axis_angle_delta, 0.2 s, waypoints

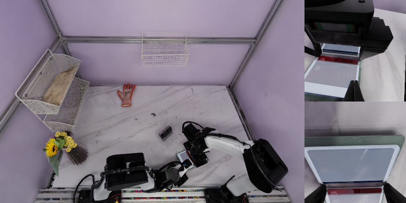R 190 -172 19, -1 0 -100, -93 -37 1, 86. L 128 -129 22, 44 -79 -43, -87 -49 0, 0. Camera -114 67 889, 63 -2 -78, -1 -100 1

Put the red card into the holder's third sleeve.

right position: -0.1 0.4 0.1; rotation: 0.88 0.34 -0.34 1.3; gripper: 9.6
left position: -0.2 0.4 -1.0; rotation: 0.97 0.23 -0.05 2.1
